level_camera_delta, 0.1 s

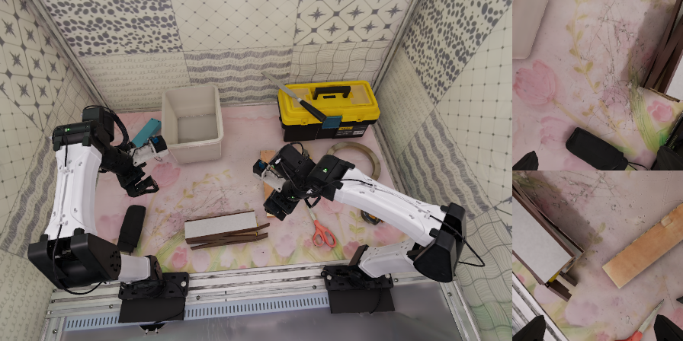R 59 720 348, -35 91 22, 56 2 83, 86. L -302 676 394, 29 94 19, 53 1 -85, 92. Camera 920, 0 85 52, 100 0 0

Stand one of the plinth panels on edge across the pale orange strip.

R460515487501481503499 L500500500500500500500
